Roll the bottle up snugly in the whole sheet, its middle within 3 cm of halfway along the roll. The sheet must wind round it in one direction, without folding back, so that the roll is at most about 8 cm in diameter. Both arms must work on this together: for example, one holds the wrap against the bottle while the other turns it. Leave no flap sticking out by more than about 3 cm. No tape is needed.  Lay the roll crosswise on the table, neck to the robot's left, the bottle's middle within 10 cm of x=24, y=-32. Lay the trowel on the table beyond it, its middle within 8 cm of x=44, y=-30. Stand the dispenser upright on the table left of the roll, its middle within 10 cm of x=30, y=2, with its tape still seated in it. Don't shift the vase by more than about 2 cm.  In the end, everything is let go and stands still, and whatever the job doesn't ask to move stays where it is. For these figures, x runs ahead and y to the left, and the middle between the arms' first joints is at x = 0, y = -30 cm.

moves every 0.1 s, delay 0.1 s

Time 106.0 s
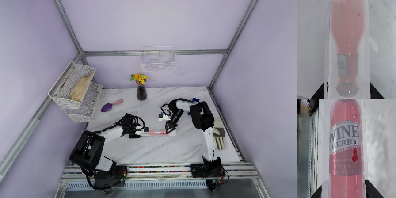C550 R527714348446559440502572569051 L481716350551583523498528404053

R500502501502498500490 L499503497497497499490
R500502501502498500490 L500503497497498499490
R500502501 L500503496497498499490
R499502501 L500503497497498499490
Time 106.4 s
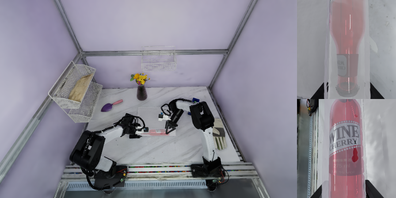C550 R527714348446559440502572569051 L481716350551583523498528404053

R500502501 L500503497497498499490
R499502501 L499503497497498500490
R499502501 L499502497
R499502500 L499502497
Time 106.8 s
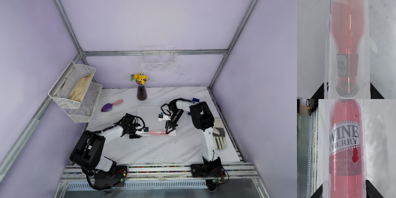C550 R527714348447560440501572570051 L481716350551583522499527404053

L499502498
hold
hold
hold
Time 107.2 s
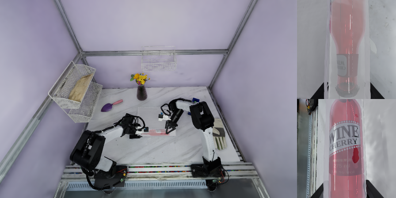C550 R527714349447560440501571570051 L481717349551583522500526403053

hold
R499497499500500500540 L499501498
R499493498500500500540 L499502496498500500490
R500486500501501500529 L498502493496503501490
